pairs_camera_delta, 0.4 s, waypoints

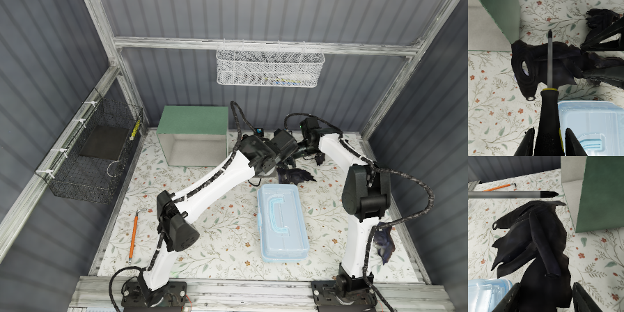R 143 11 893, -88 29 38, 9 -69 72, 45. L 74 38 767, -1 9 100, 100 0 1, 25. Camera 877, 1 -62 -78

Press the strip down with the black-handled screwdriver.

R: position x=+0 y=+0 z=+0 rotation rx=+0.0 ry=+0.0 rz=-0.3 grip=-11 | L: position x=+5 y=+7 z=+10 rotation rx=-2.0 ry=+1.0 rz=+1.4 grip=-11
